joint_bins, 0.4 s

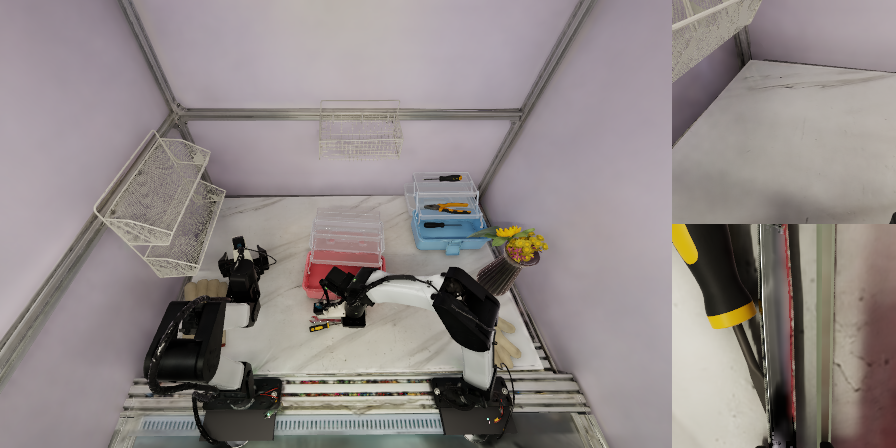R joints 56 113 74 -45 -2 -33, 200 13 18, 1 10 -100, 100 -1 1, 24. L joints -2 86 19 52 -22 2, 376 354 130, 90 35 -25, 33 -94 -11, 92. Camera -110 63 877, 63 -1 -78, -1 -100 1

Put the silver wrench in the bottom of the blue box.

127 128 128 129 128 128 26 128 128 128 128 128 128 255
